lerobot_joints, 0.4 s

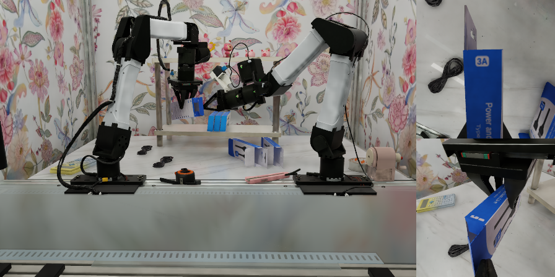R joints 50 80 37 25 -14 3, 239 44 190, 40 87 -29, 89 -44 -12, 0. L joints -34 108 108 -87 -6 -68, 310 122 187, 9 7 -99, 56 -83 0, 21. Camera -1071 -17 333, 98 4 -19, 4 -100 -1
{"right_j1.pos": 50.4, "right_j2.pos": 79.6, "right_j3.pos": 37.2, "right_j4.pos": 25.3, "right_j5.pos": -14.3, "right_j6.pos": 2.7, "right_grip.pos": 0, "left_j1.pos": -33.6, "left_j2.pos": 108.3, "left_j3.pos": 107.6, "left_j4.pos": -86.8, "left_j5.pos": -5.9, "left_j6.pos": -67.8, "left_grip.pos": 22}

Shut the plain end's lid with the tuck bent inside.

{"right_j1.pos": 52.4, "right_j2.pos": 79.7, "right_j3.pos": 37.5, "right_j4.pos": 26.6, "right_j5.pos": -12.8, "right_j6.pos": 3.7, "right_grip.pos": 0, "left_j1.pos": -33.6, "left_j2.pos": 108.3, "left_j3.pos": 107.6, "left_j4.pos": -87.2, "left_j5.pos": -5.9, "left_j6.pos": -67.8, "left_grip.pos": 21}
